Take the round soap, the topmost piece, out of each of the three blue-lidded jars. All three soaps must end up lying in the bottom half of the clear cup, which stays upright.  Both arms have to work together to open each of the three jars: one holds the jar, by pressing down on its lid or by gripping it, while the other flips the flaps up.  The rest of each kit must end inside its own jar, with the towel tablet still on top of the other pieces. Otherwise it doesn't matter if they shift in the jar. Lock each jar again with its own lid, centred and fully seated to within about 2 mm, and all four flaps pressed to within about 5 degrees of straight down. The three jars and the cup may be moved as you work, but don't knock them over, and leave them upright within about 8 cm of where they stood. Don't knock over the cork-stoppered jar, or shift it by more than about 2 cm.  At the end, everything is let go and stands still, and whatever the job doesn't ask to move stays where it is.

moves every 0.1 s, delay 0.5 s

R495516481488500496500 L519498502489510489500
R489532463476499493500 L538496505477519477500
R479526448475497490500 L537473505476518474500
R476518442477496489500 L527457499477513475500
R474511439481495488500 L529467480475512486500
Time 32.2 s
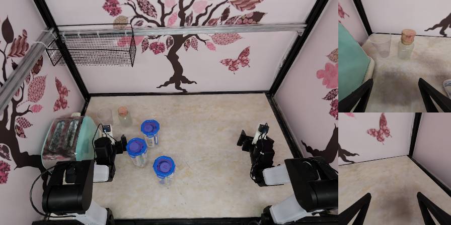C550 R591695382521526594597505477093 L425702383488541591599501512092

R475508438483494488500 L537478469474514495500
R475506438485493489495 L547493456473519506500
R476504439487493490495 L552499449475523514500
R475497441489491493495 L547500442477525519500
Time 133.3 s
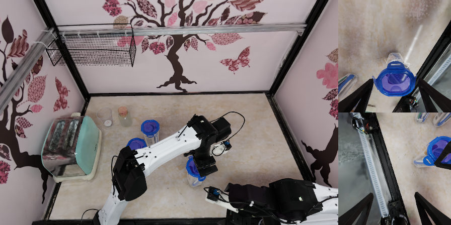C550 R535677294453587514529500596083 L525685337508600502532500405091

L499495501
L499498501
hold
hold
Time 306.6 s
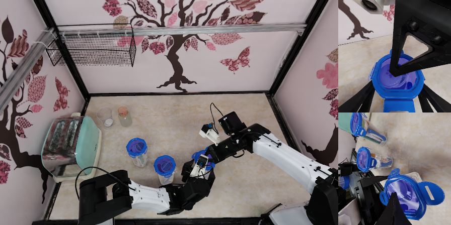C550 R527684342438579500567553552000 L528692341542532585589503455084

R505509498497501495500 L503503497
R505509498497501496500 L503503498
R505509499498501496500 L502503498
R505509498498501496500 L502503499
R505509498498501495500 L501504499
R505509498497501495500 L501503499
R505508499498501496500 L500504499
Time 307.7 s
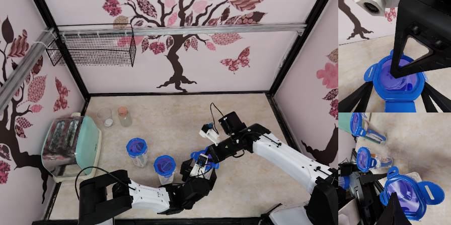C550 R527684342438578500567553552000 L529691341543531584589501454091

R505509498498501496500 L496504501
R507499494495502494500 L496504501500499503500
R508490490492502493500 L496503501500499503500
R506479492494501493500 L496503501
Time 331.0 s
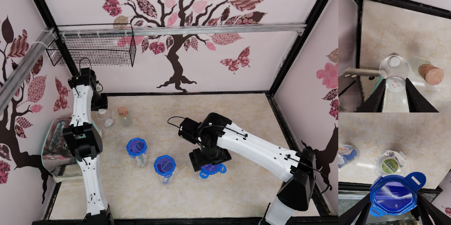C550 R532677334514599505595485526086 L408688415497596529598498518040

R502500500499500500504 L499500502
hold
R501500499499500500490
hold
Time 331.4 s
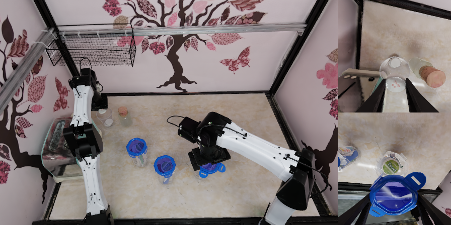C550 R531676334514599506595485527086 L408690416496596528598499518040

R500500498500500500504
hold
R498497509499498499490 L499502502501500500500
R497495520498496499490 L499503505
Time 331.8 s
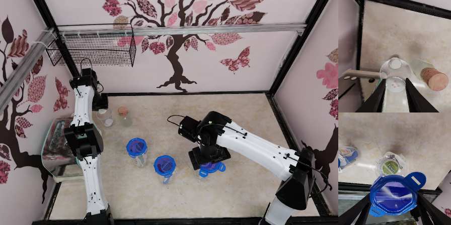C550 R531676335514599506595485527086 L407690417494596528598500519040

R494495526499497500504 L499506506
R494498524 L499509505501500500500
R493500515499499500490 L499511502
R491500510 L499512501
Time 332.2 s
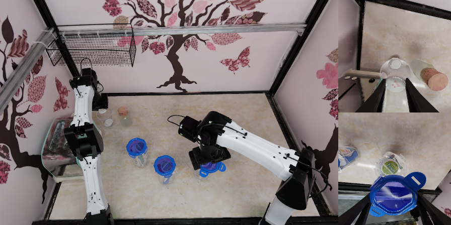C550 R531676335514599505595485527086 L407690417494596529598500519040

R490502507500499500504 L499504503502500500500
R490503506 L499500505
R493506503500500500490 L499500505503500500500
R496508503 L499504502
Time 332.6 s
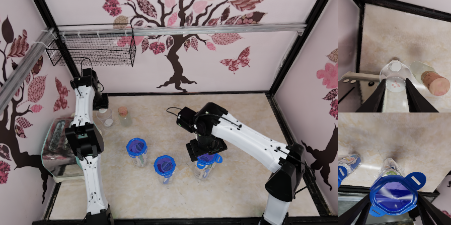C550 R529675343513599506595486528086 L407693419494596529598500519040

R498512501500500501504 L500507500499500499500
R499516500 L501514497497500499500
R500516499500500500490 L500509497
R499512499 L501509497
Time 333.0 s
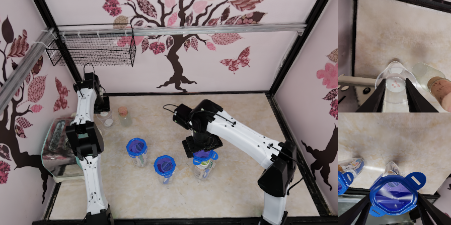C550 R526675346513599506595486529086 L407699419495596527598500519040

R499508499502499502504 L501508497
R501507498502499502500 L500507497
R503503498502500503490 L500507496
R504500498503500503490 L500507496
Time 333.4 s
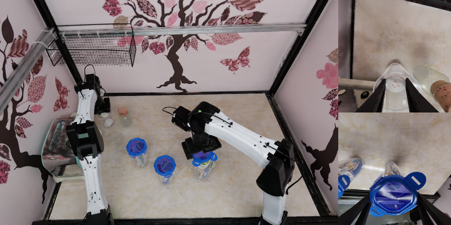C550 R526679346514599505595485529086 L407701420495596527598500519040

R506497496503500503504 L501506497
R509497494502500503500 L500502499
R507497495502500502490
R504496498502500502490
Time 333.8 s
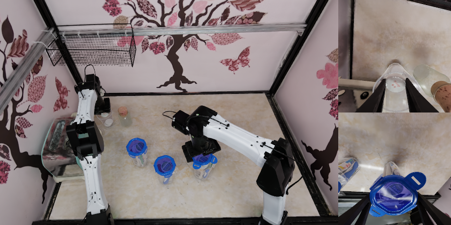C550 R526684345516599503594484529086 L407701420495596527598500519040

R501497500502500503504
R501497501502500502500
R501497500502500502490
R501497500
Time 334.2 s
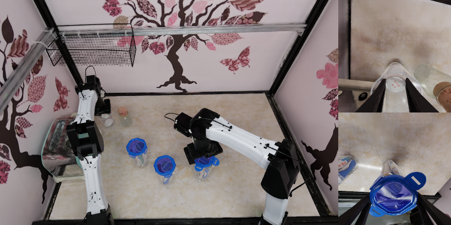C550 R529684343516599503594484530086 L407703419495597525598500519040

R501497500502500502504
R501497501
R500499501500500501490
hold
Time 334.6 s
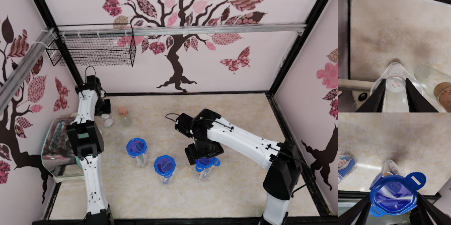C550 R529684343516599504594484530086 L407703419495597525598500519040

R500501500500500500504
hold
R499501499500500500490
hold
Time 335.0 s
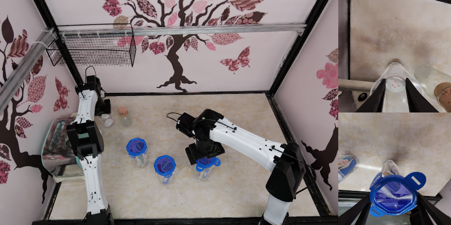C550 R529683343514599505594485529086 L407703419495597525598500519040

R500500499500500500504
R499503499499501500500 L500499500500500500514
R498506499499501501490 L500499500500500500505
R498507499
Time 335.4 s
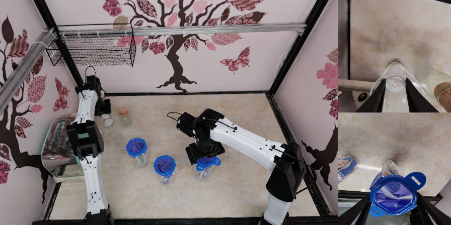C550 R529683344514599505595486529086 L407703419495597525598500519040

R499507498499501501504
R499504498 L501502495498500499500
R499502498499501502490 L502503492496500499500
R500502498 L503499486494500499500
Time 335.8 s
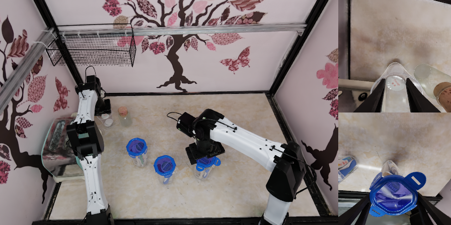C550 R529684343514599505595485529086 L407703419495597525598500519046

R501502497499501502504 L504493482493500499500
R498503500501501504500 L501479497500500500500
R494503502502501506490 L497467512508500501500
R491503505504501509490 L497464510509500503500
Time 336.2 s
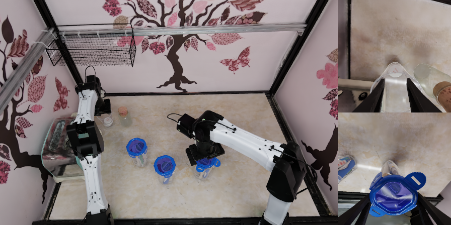C550 R529685343513599505595486529086 L407703419495597525598500519045

R488503507506500513504 L498469497506501503500
R494503504506501514500 L517477482500506503500
R498504500506500514490 L533468479500511504500
R503505497504500510490 L546456477504516504507
